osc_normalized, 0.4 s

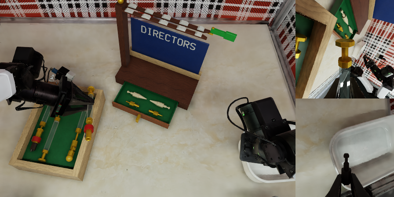R 176 -313 123, 27 -29 -92, -22 -95 23, 13. L 313 143 131, 1 -85 -52, 31 -49 81, 14. Camera -6 0 755, 47 -4 -88, -2 -100 3

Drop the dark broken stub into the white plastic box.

[0.023, -0.191, -0.029, -0.080, -0.025, -0.017, 0.77, 0.000, 0.000, 0.000, 0.000, 0.000, 0.000, 1.00]
